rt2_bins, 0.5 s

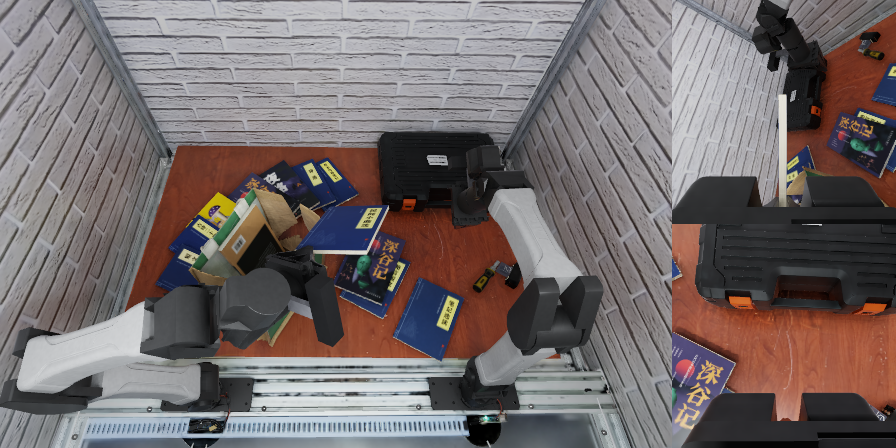R 359 -288 168, 43 1 -90, 4 -100 0, 0. L 171 66 384, 72 -61 -34, -54 -17 -83, 6. Camera -118 25 928, 54 -1 -84, -1 -100 1

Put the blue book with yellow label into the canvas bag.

0 128 128 128 128 128 128 255 131 175 152 61 198 173 255
